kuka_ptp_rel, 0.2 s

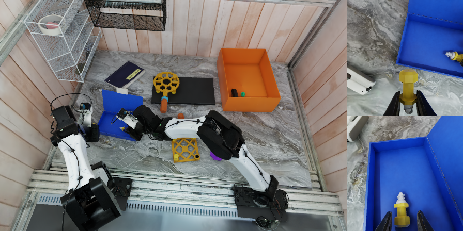R joints 65 137 93 8 -7 -6, 256 265 34, 24 78 -58, 95 -30 0, 32. L joints 36 47 32 -48 16 26, 191 385 101, 52 4 -85, 8 -100 0, 18. Camera -186 33 894, 52 3 -85, 7 -100 1

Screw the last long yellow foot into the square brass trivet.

R: PTP_REL {A1 -0.04, A2 -3.08, A3 -1.50, A4 -1.81, A5 0.09, A6 0.18}
R: GRIP(31.8)
L: GRIP(13.3)
